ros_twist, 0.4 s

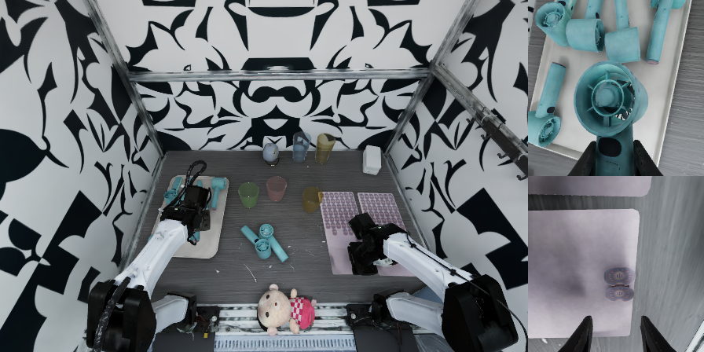R 150 -256 38, 0 4 -100, -100 -1 0, 41. L 284 302 126, 45 21 -87, 15 -98 -15, 31. Camera -119 66 887, 62 -1 -78, -1 -100 0

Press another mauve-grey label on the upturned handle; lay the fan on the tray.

right_twist: {linear: {x: -0.013, y: -0.002, z: -0.024}, angular: {x: -0.02, y: 0.05, z: 0.00}}
right_gripper: {position: 0.041}
left_twist: {linear: {x: 0.013, y: 0.115, z: -0.020}, angular: {x: 0.37, y: -0.33, z: -0.33}}
left_gripper: {position: 0.017}
